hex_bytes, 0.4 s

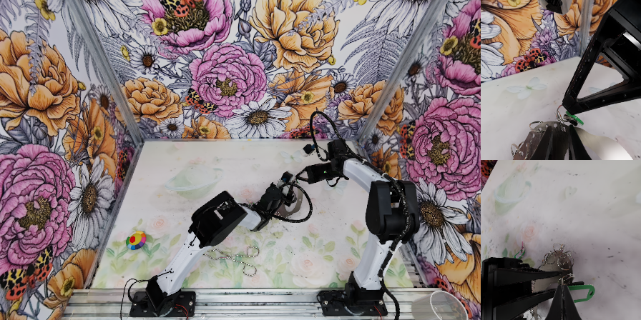R 238 774 569, -69 67 28, 69 48 54, 2. L 209 802 559, 62 11 78, 78 0 -62, 16. Camera 886, 0 76 65, 100 0 0

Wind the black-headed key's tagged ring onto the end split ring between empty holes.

8067FF800800800800FFF801800805800800800D12
